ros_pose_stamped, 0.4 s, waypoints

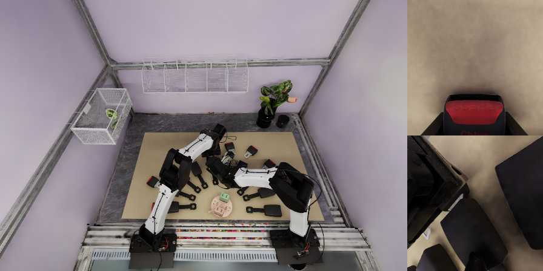R 345 25 41, 68 22 -70, -39 -69 -61, 0. L 442 43 24, 29 5 -95, 14 -99 -1, 51. Camera -111 69 912, 61 0 -79, -3 -100 -2
right_pose: {position: {x: 0.3452, y: 0.0252, z: 0.0412}, orientation: {x: -0.867, y: 0.312, z: -0.306, w: 0.239}}
right_gripper: {position: 0.0000}
left_pose: {position: {x: 0.4417, y: 0.0426, z: 0.0235}, orientation: {x: -0.986, y: -0.067, z: -0.149, w: 0.016}}
left_gripper: {position: 0.0505}

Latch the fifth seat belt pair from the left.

right_pose: {position: {x: 0.3312, y: 0.0101, z: 0.0194}, orientation: {x: -0.877, y: 0.311, z: -0.295, w: 0.219}}
left_pose: {position: {x: 0.4097, y: 0.0439, z: 0.0145}, orientation: {x: -0.991, y: -0.059, z: -0.121, w: 0.023}}
left_gripper: {position: 0.0344}
